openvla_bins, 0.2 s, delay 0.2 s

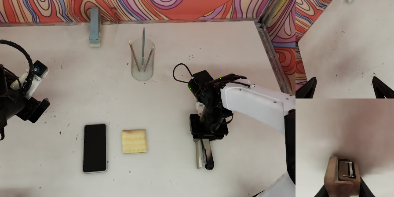R 172 125 742, -3 61 79, 100 2 3, 39. L -333 -21 668, -4 -29 96, 76 61 21, 91. Camera 723, 4 -47 -88

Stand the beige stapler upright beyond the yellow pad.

122 116 116 138 123 144 0 137 131 125 124 123 147 254
